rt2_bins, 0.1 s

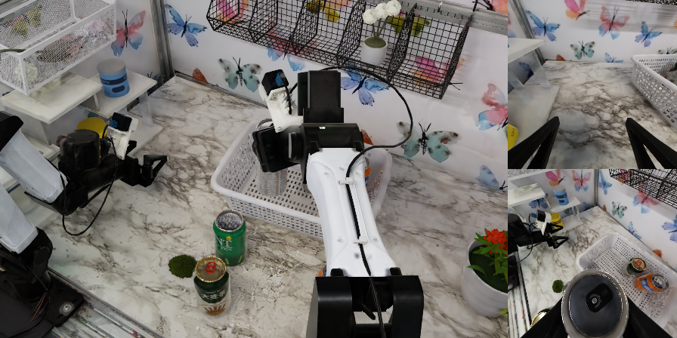R 331 -31 288, 44 67 -60, 84 -55 0, 57. L 352 303 100, 96 -7 -26, -7 -100 4, 93. Camera -229 -328 823, 62 37 -69, 51 -86 0

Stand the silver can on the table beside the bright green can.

0 118 122 125 128 128 136 137 128 128 128 128 128 128 0
